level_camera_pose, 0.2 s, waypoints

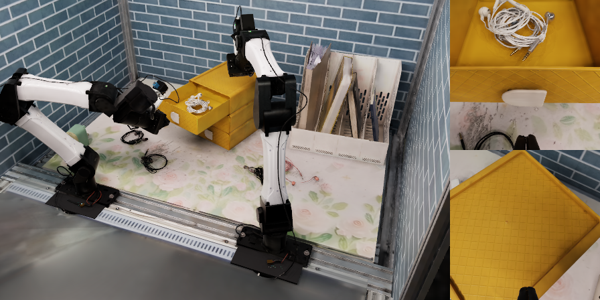R 47 635 1273, -12 73 68, 99 0 17, 0. L -187 726 1115, 52 57 64, 78 0 -63, 0. Camera 919, 0 60 80, 100 0 0
R512659568488573568599500517000 L453681529552557564578500437000

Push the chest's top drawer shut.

R510663577488572568599500517000 L455681531552558563577501436000
